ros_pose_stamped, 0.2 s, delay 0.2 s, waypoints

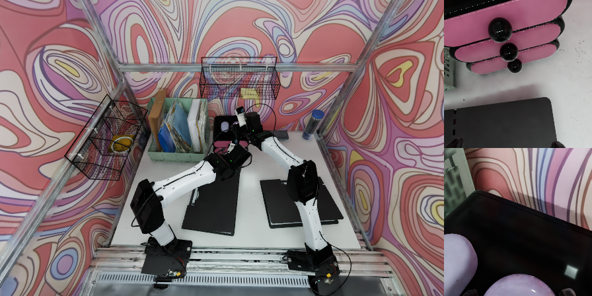R 577 38 204, 77 47 -43, 53 -85 1, 51. L 337 61 207, 71 0 -71, -15 -98 -15, 56. Camera -143 38 891, 63 8 -77, 9 -100 -2
right_pose: {position: {x: 0.5771, y: 0.0383, z: 0.2041}, orientation: {x: -0.814, y: -0.235, z: -0.512, w: 0.142}}
right_gripper: {position: 0.0509}
left_pose: {position: {x: 0.3367, y: 0.0608, z: 0.2070}, orientation: {x: -0.919, y: 0.100, z: -0.380, w: 0.040}}
left_gripper: {position: 0.0564}

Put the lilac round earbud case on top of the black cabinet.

right_pose: {position: {x: 0.5780, y: 0.0398, z: 0.2066}, orientation: {x: -0.815, y: -0.224, z: -0.514, w: 0.145}}
right_gripper: {position: 0.0454}
left_pose: {position: {x: 0.2679, y: 0.0443, z: 0.1670}, orientation: {x: -0.929, y: 0.089, z: -0.339, w: 0.120}}
left_gripper: {position: 0.0565}
